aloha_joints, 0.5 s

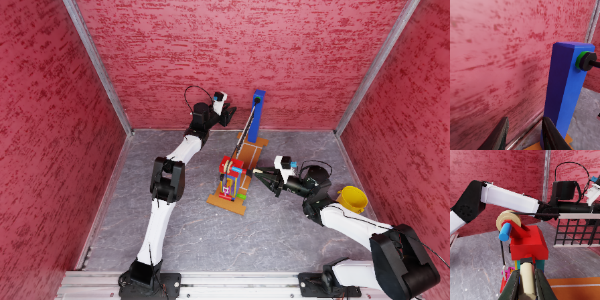R joints 20 76 32 45 -47 1, 302 -65 252, 40 92 -1, 92 -40 0, 15. L joints -16 147 128 20 30 -1, 662 27 246, 70 -72 1, -72 -70 1, 35. Camera -127 61 893, 64 -1 -77, 0 -100 1
[-0.278, 2.560, 2.226, 0.348, 0.517, -0.016, 0.40, 0.354, 1.331, 0.562, 0.786, -0.812, 0.024, 0.16]

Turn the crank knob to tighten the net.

[-0.278, 2.560, 2.226, 0.348, 0.517, -0.016, 0.40, 0.351, 1.338, 0.554, 0.804, -0.835, 0.024, 0.00]
